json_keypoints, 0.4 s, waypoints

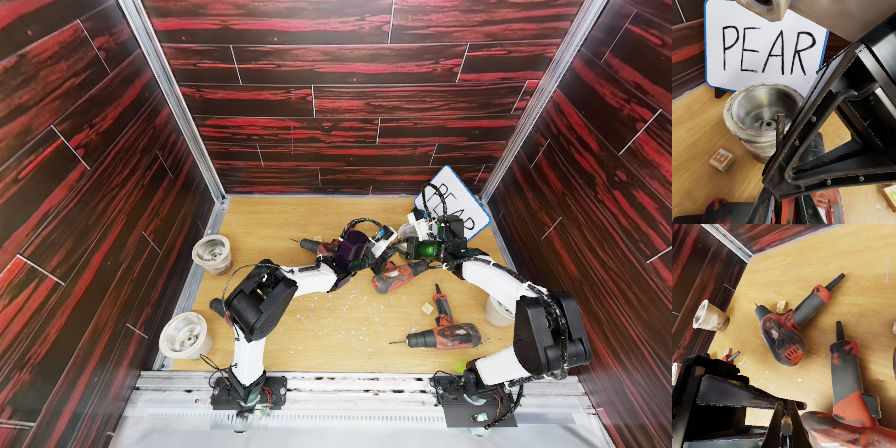R 368 -120 169, 46 75 -48, 40 -66 -64, 4. L 361 -107 152, 48 -81 -33, -86 -51 2, 13. Camera -134 62 897, 63 0 -78, 0 -100 -1
{"right": {"points": [312.5, -209.0, 227.3, 363.0, -111.8, 176.9, 372.3, -127.2, 161.8]}, "left": {"points": [304.4, -9.4, 192.4, 347.1, -115.5, 152.7, 375.8, -98.6, 152.1]}}

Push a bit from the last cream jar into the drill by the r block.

{"right": {"points": [311.2, -209.8, 225.1, 363.8, -115.4, 172.1, 371.4, -128.8, 159.4]}, "left": {"points": [306.0, -9.0, 189.4, 354.1, -110.7, 146.4, 371.4, -100.6, 146.7]}}
